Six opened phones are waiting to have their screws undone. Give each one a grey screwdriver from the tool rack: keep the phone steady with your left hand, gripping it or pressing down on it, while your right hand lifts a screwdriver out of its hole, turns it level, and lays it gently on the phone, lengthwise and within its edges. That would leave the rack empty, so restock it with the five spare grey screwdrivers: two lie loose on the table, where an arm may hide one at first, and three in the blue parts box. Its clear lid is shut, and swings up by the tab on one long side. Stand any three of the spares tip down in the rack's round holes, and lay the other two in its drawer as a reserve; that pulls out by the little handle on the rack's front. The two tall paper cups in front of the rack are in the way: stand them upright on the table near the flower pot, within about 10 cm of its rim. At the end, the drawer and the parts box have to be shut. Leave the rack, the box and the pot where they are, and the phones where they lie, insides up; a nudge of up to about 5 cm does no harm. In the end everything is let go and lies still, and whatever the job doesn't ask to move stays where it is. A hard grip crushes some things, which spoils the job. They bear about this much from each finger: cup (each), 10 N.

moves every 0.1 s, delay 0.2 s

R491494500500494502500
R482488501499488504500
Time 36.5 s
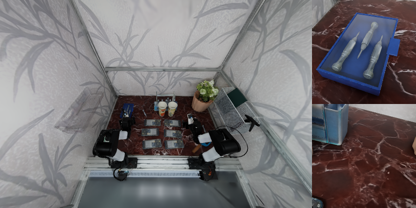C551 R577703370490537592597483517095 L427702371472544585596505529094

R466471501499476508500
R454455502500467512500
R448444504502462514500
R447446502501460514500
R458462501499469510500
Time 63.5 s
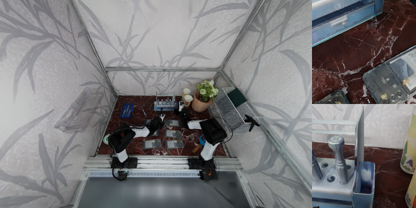C551 R551691398487528595599499513081 L519701362547555569582502442005

R494489505504502501495 L508527496498504502500
R499488505503502501495 L506512498
R499489505503502501495 L506504500
R499489505503502501495 L505502499
R498489505503501501495 L504503498
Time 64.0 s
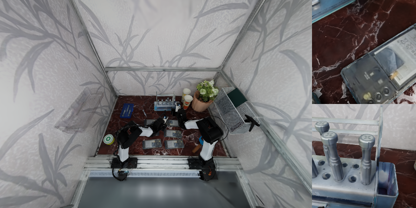C551 R548691398487527595599499514073 L521710361548559565579502439005

R499491504502501501495 L503504498
R499495502501500501495 L503505497
R499498501501500500495 L502505497
R499499500500500500495 L502503498
R499499500500500500495
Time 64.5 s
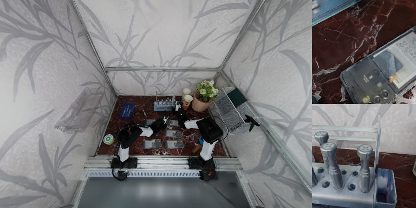C551 R548689399488525596599500513064 L522710361549559565579502439005

R499499500500500500495
R499500500500500500495
R499500500500500500495
R499500499500500500495
R500500500500500500495
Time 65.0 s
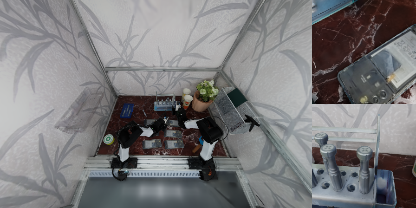C551 R548689399488524596599500512055 L522710361549558564578502438005

R500501500500500500495
R500501500500500500495
R500500500500500500495
R501500500500500500495
R501501500500500500495
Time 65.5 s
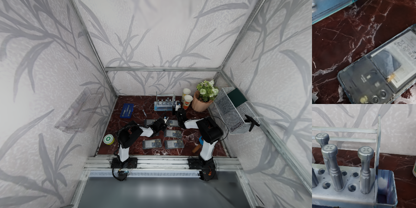C551 R547689399488524596599500512045 L522710361549559564578502438004

R501501500500500500495
R500500500500500500495
R500501500500500500495
R500500500500500500495
R500501500500500500495
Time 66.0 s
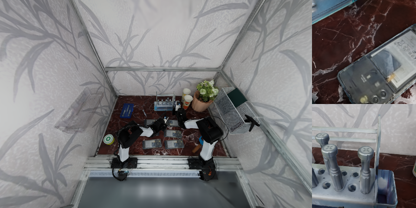C551 R547689399488524596599500512037 L522710361549559564578502438004

R500500500500500500495
hold
hold
hold
hold
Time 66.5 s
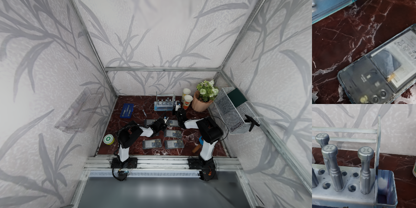C551 R547688399488524596599500512031 L522710361549559564578502438004

R499504506 L500504500
R498507513 L501508501501500499500
R496510522 L501511501
R495510527 L501512501
R496506525 L502508502
R499503522500499500500 L503505503
R500499518 L503504502502500498500
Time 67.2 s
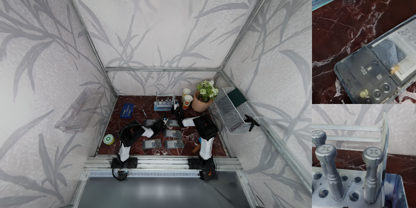C551 R545693407489524596599500512031 L522717360548560564578503438004

R499498517 L502505502
R499502511 L501505500
R500507505497498498500 L499505500
R500510500497498498500 L498505498
R501509500497498498500 L498505498
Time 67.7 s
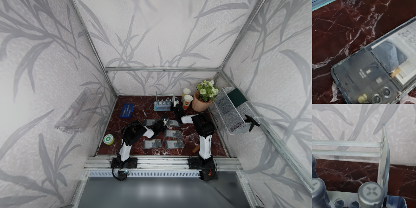C551 R545690413488521597599501512031 L523717361550557565578502438004

R501508500497498498500 L498505498
R501507500497499498500 L498505498
R501506500498499498495 L498505498
R500505499498499498495 L498505498
R500503500499499499490 L498505498
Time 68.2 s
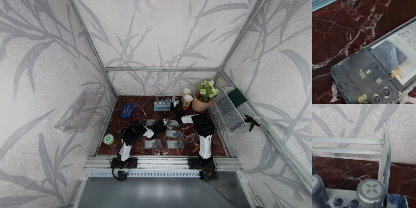C551 R545692413488523597599501512029 L523717361550557565578502438004

R500501500499500499490 L498505499
R500500500500500499490 L498505499
R500499500500500500491 L498505498
R499499500501500500493 L498505498498500502500
R498498500501500501493 L498505498498500502500
